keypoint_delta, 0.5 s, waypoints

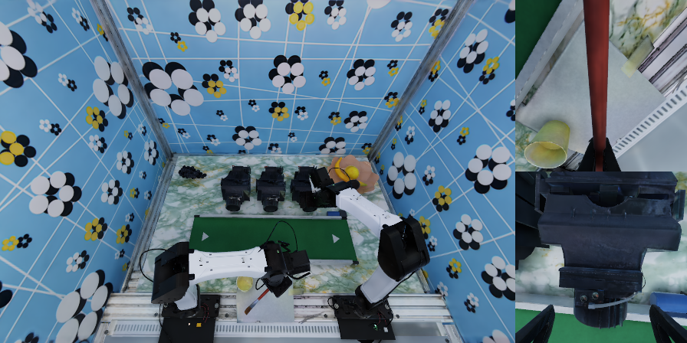R 240 814 484, -5 91 41, 100 3 6, 91. L 60 817 162, 8 100 -3, 63 -7 -77, 7. Camera 923, 0 78 62, 100 0 0

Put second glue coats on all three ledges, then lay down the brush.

R499481506494491518503494512 L514580496452501489461497478
